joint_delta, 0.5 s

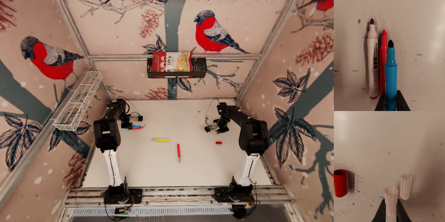R joints 0 117 87 -59 1 -104, 386 -305 35, 0 -1 -100, 97 25 0, 14. L joints 7 125 101 -64 11 89, 428 326 45, 4 -17 -99, -99 -13 -1, 14. Camera -118 64 881, 64 0 -77, -1 -100 0

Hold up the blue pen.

R542392422589469522486 L378422447491496329486
